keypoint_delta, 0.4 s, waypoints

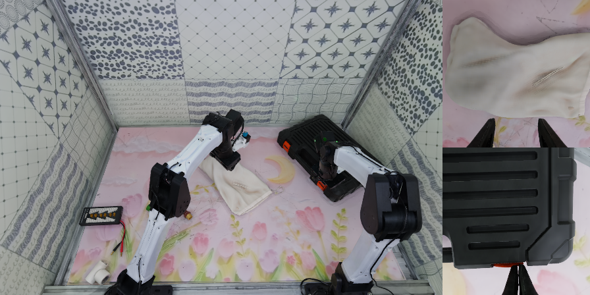R 404 799 497, 31 94 14, 46 -2 -89, 0. L 24 757 549, 12 98 13, 65 2 -76, 45. Camera 883, 0 77 64, 100 0 0

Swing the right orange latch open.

R500516507497500504497500504 L500500500503500496497500503
